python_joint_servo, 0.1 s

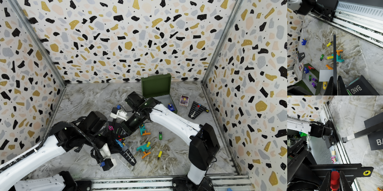R joints 45 100 87 -58 -51 2, 177 53 232, -37 70 -61, 62 -29 -72, 14. L joints -48 66 61 -56 30 102, 116 51 228, -7 -66 -75, -40 71 -58, 5. Camera -119 -55 884, 64 -2 -77, -3 -100 0
right.servo_j([0.786, 1.742, 1.526, -1.012, -0.888, 0.029])
right.gripper.move(0.014)
left.servo_j([-0.831, 1.146, 1.073, -0.978, 0.519, 1.772])
left.gripper.move(0.005)

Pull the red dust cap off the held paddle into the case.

right.servo_j([0.786, 1.756, 1.534, -1.014, -0.914, 0.028])
right.gripper.move(0.000)
left.gripper.move(0.000)
